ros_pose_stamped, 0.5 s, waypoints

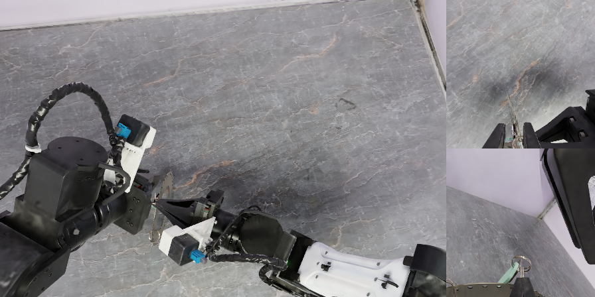R 237 93 160, 46 89 -6, 76 -35 55, 2. L 271 108 217, 47 -42 -77, -56 -82 10, 14. Camera 127 3 741, 33 -3 -94, -11 -99 0
right_pose: {position: {x: 0.2373, y: 0.0930, z: 0.1600}, orientation: {x: -0.487, y: -0.540, z: -0.663, w: 0.175}}
right_gripper: {position: 0.0017}
left_pose: {position: {x: 0.2715, y: 0.1078, z: 0.2172}, orientation: {x: 0.904, y: -0.264, z: 0.303, w: 0.144}}
left_gripper: {position: 0.0140}

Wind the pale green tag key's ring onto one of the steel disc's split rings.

right_pose: {position: {x: 0.2470, y: 0.0881, z: 0.1697}, orientation: {x: -0.436, y: -0.563, z: -0.697, w: 0.087}}
right_gripper: {position: 0.0000}
left_pose: {position: {x: 0.2497, y: 0.1236, z: 0.1932}, orientation: {x: 0.938, y: -0.299, z: 0.144, w: 0.100}}
left_gripper: {position: 0.0138}
